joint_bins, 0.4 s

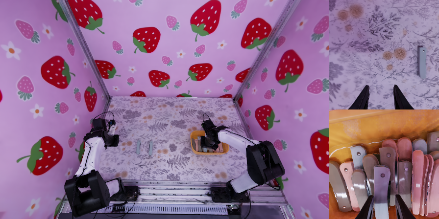R joints 20 91 53 -45 6 27, 279 -220 47, 19 -4 -98, -15 -99 1, 31. L joints 18 71 51 -50 7 17, 261 368 126, 36 -1 -93, -1 -100 1, 34. Camera -104 52 895, 63 1 -78, 1 -100 0

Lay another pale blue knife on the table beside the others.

127 127 128 128 128 128 85 128 128 128 128 128 128 93
